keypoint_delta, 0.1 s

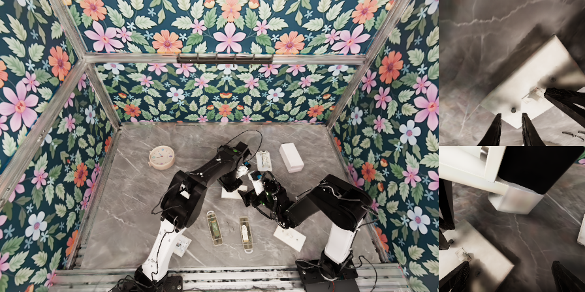R 142 886 466, -51 48 72, 82 1 58, 91. L 50 875 454, 1 100 1, 64 0 -77, 22. Camera 923, 1 79 61, 100 -2 0

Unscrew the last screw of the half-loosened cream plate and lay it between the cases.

R503507497503514495511512498 L501516500493500497499501490
